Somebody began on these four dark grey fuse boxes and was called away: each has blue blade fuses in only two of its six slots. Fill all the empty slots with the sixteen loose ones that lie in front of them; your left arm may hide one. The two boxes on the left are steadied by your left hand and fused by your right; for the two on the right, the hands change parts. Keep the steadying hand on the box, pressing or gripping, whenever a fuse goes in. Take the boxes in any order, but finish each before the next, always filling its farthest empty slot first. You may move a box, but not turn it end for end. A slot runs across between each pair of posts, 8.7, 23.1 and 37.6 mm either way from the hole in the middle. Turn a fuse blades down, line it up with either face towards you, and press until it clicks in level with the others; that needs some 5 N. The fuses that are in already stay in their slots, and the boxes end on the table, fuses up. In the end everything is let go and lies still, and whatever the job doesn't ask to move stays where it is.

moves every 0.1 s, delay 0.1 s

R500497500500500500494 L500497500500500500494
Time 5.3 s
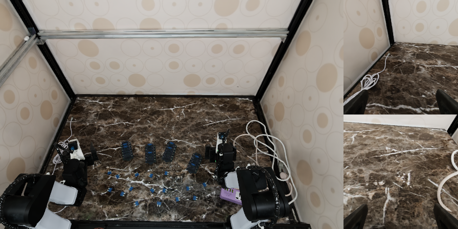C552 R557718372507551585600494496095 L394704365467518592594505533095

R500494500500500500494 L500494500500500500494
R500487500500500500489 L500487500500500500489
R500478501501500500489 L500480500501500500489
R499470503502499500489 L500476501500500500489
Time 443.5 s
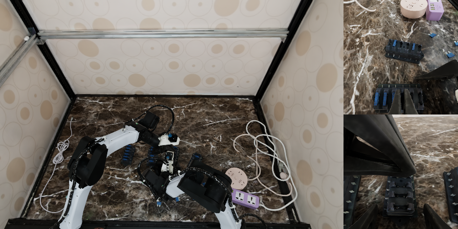C552 R499728355518546587598499480063 L501716365577562485482499402004

R499499500500500500489 L500503500
R499499501500500500489 L500503500499499500500
R498499501500500501489 L500502500
R498499501501500501489
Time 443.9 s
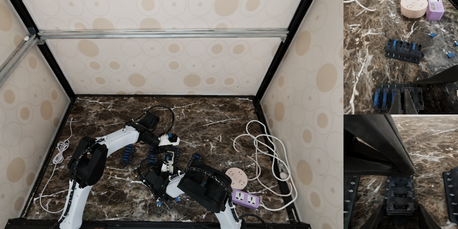C552 R499728355519546587598498480047 L501717365577562485482499402004

R498499501501500501489
R498499501501500501489
R498499501501500501494
R498499501501500501494
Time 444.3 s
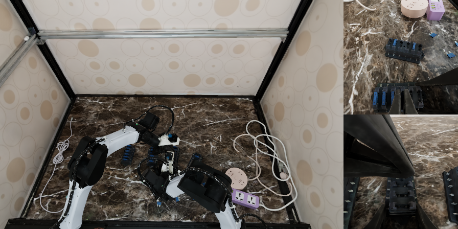C552 R499728355519546587598498480042 L501717365577562486483499402004

R498499501501500501494
R499499501501500501504
hold
hold
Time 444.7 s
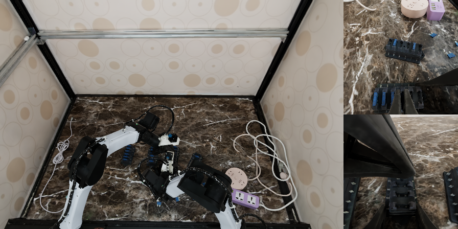C552 R499728355518546587598499480042 L501717365577562486483499402004

hold
hold
hold
hold
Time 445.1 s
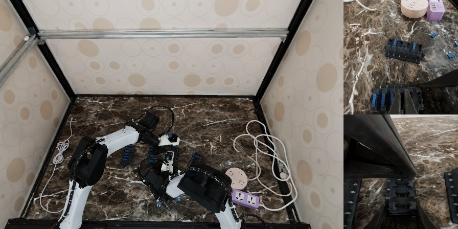C552 R498728355518546587598500480042 L501717365577562486483499402004

L501505499499498501500
L502510499498496502500
L501515498497496502500
L501516499497497502500
L497519499497498504500
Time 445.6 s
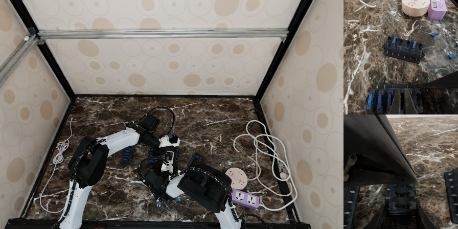C552 R498728355518546587598499480042 L501719364577562486485496401004

L493523496496498507500
L491521496497498508500
L489523497497497509500
L494513498498498505500
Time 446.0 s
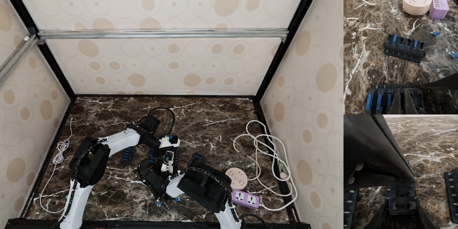C552 R499728355518546587598499480042 L501721364577563486486495401004

L499502500500499501500
hold
L499502499
L499502499
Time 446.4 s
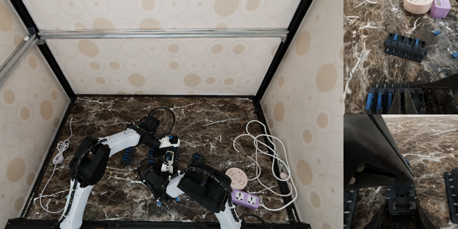C552 R499728355518546587598499480042 L501721365577563487486495401004

L499502499
L499502499
L499502499
L499502499
L499502499
L499502499
L499502499
L499502499
L498502499
L498502499
R500502499498499499500 L496507500500499503500
R500505497497499499500 L494511502501499504500
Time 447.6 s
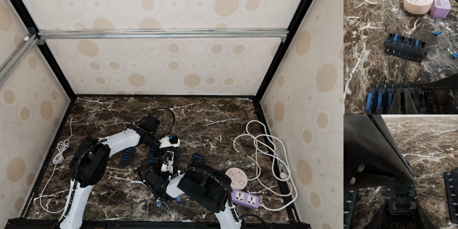C552 R499728355518546587598499480042 L501721365577563487486496401004

R501511494494498498500 L487527498498497509500
R503518491491497496500 L480542494495496515500
R508534483484495493500 L460575481488494528500
R514550475476493490500 L440608468482493542500
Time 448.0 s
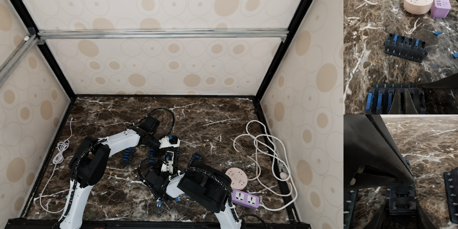C552 R499728355518546587598498480042 L501722365577562487486496401004

R516555472474492489500 L428619454476493548500
R518560468471492488500 L418627441472494554500
R518559468472492488500 L421624448475494552500
R500500500500500500500 L500500500500500500500
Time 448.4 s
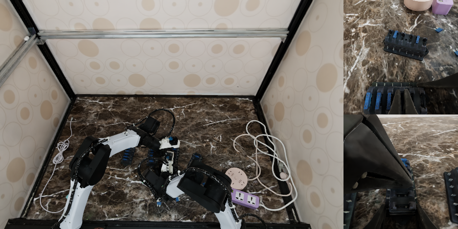C552 R499728355518546587598498481042 L501723365576563488487497401004

L500500500500500500500
R500503499 L499503500
R500504498 L498504500
R500504498 L498504500
R500504498 L498504500
R500504499 L498504500
R500504499 L498504500
R500504499 L498504500
R500504499 L498504500499500502514
R500504498 L498504500499500502506
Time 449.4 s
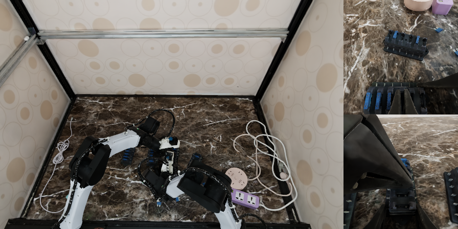C552 R499728355518546587598499481042 L501723364576563488487497401006

R500503499 L498504500
R500503499 L499503498
R500503499 L499502500
R500503499 L499502500
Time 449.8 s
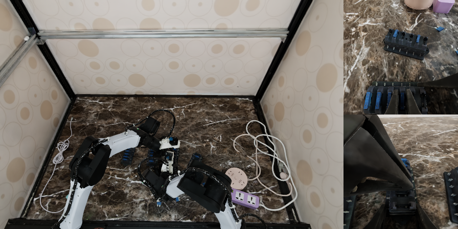C552 R499728355518546587598498481042 L501723365576564489487497401010

R500503499 L499502500
R500503499 L499501500
R500503499 L499499500500500499500
R500503499 L499494501501500499500
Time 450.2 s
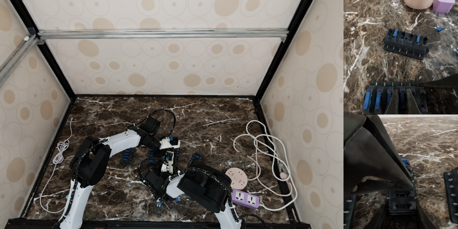C552 R499728355518546587598498481042 L501724365575565488487497401010

R500503499 L500489501502500498500
R500503499 L496483504504500497500
R500503499 L491476507505500496500
R500503499 L479472513506500496500
R500502499 L469468517506500495500
R499502499 L458466523506500495500
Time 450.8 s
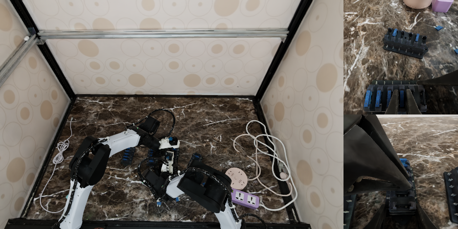C552 R499728355518546587598498481042 L499723365575565487486496401010

R499502499 L455463527508500493500
R499502499 L469460522509502491500
R500502499 L483456517510504490500
R500502499 L497456512511505489500
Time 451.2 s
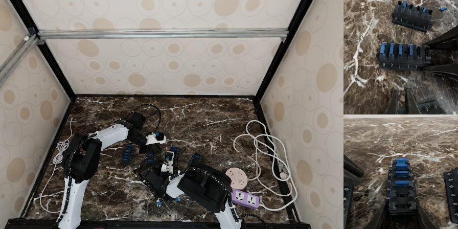C552 R499728355518546587598498481042 L482725371572568489491493401010

L505457509510505489500
L509460508509504489500
L510460509509503489500
L510461509509502489500
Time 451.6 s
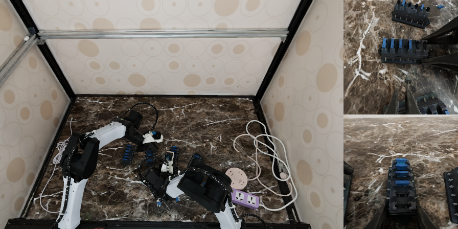C552 R499728355518546587598498481042 L480724371572568488489494401010

L510462509509502489500
L509464509509502490500
L508471508508502492500
L506482506505501495500
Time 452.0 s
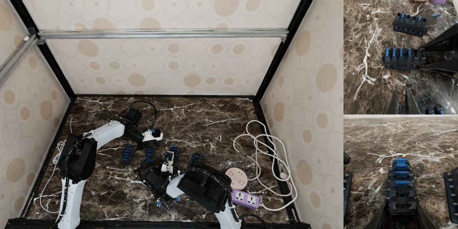C552 R499728355518546587598498481042 L482717372576564490487499401010

L503495503502500498500
L500504500
L499506499
L498506499
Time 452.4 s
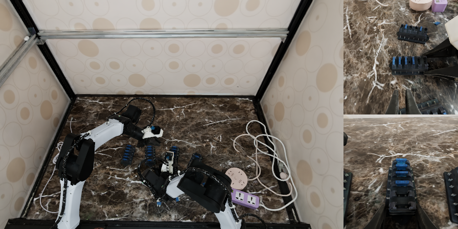C552 R499728355518546587598498481042 L483713374579561492486504401010

L498506498
L498506498
L498506497
L498506497
L498505498
L499503500
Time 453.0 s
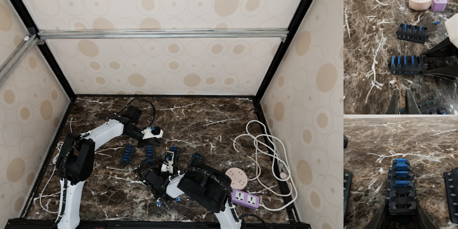C552 R499728355518546587598499481042 L483714373578561491486504401010

hold
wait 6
R500501500500500500524 L500501500500500500506
R500501500500500500524 L500501500500500500506
R501499501501501500515
